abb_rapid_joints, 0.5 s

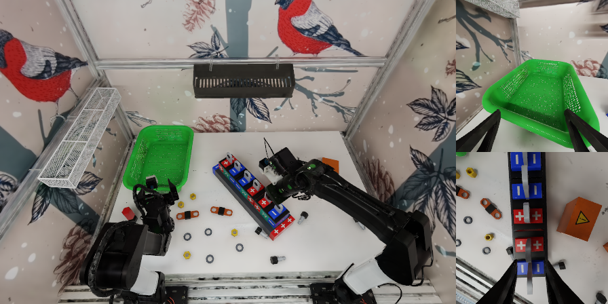R joints 37 89 78 -57 1 1, 292 -95 168, 31 21 -93, 57 -82 0, 36. L joints -5 85 11 69 -24 -1, 354 340 135, 94 32 -11, 32 -95 -2, 90. Camera -111 72 887, 64 -1 -77, -2 -100 0
T_ROB_R: MoveAbsJ [37.4,88.9,78.5,-56.7,1.0,1.2], vmax, fine, tool0;
T_ROB_R: g_MoveTo 36.3;
T_ROB_L: MoveAbsJ [-4.6,85.1,10.6,68.7,-23.5,-1.3], vmax, fine, tool0;
T_ROB_L: g_MoveTo 90.4;

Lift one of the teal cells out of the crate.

T_ROB_R: MoveAbsJ [38.2,89.5,78.8,-57.9,0.6,0.0], vmax, fine, tool0;
T_ROB_R: g_MoveTo 35.7;
